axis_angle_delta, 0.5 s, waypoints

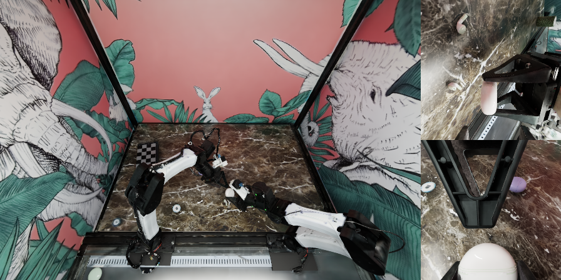R 192 -49 91, 44 75 -49, 86 -51 -3, 49. L 215 -6 136, -38 -66 -65, -32 -57 76, 47. Camera -126 53 887, 63 -1 -77, 0 -100 0

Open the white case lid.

right position: 0.5 0.9 2.8; rotation: 0.72 -0.69 0.11 6.7; gripper: 3.8
left position: -1.4 -1.7 -1.0; rotation: -0.84 0.54 0.07 2.5; gripper: 4.6
